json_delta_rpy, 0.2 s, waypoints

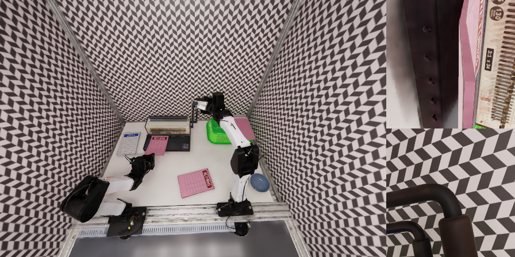R 560 -155 351, 87 40 -30, 41 -23 88, 55. L 335 197 87, 90 -19 -39, 40 -2 92, 2. Camera -126 -61 883, 65 -3 -76, -5 -100 0

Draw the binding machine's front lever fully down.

{"right": {"position": {"x": 11.6, "y": 1.4, "z": -1.7}, "rotation": {"roll": -11.8, "pitch": -3.5, "yaw": 5.4}}, "left": {"position": {"x": -0.8, "y": -0.7, "z": 0.1}, "rotation": {"roll": 0.0, "pitch": 0.0, "yaw": -0.1}, "grip": 0.00}}
